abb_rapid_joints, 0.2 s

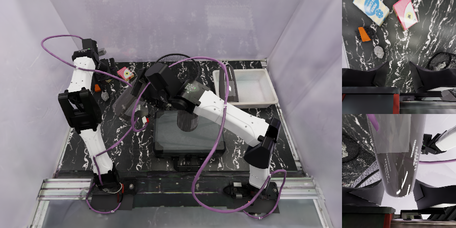R joints 60 111 117 -40 11 -112, 336 146 329, 58 62 -54, -4 68 73, 77. L joints 12 124 118 -57 9 -6, 494 376 132, 47 -6 -88, 23 -96 19, 66. Camera -124 31 855, 50 3 -86, 3 -100 -2
T_ROB_R: MoveAbsJ [59.5,110.6,117.1,-39.5,10.6,-112.0], vmax, fine, tool0;
T_ROB_R: g_MoveTo 76.5;
T_ROB_L: MoveAbsJ [11.8,124.3,118.3,-56.9,8.9,-6.2], vmax, fine, tool0;
T_ROB_L: g_MoveTo 66.0;

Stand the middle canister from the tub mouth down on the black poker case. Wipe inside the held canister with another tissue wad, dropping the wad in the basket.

T_ROB_R: MoveAbsJ [64.9,109.1,119.7,-47.6,23.3,-113.1], vmax, fine, tool0;
T_ROB_R: g_MoveTo 35.2;
T_ROB_L: MoveAbsJ [13.8,129.7,123.2,-63.1,2.9,-5.4], vmax, fine, tool0;
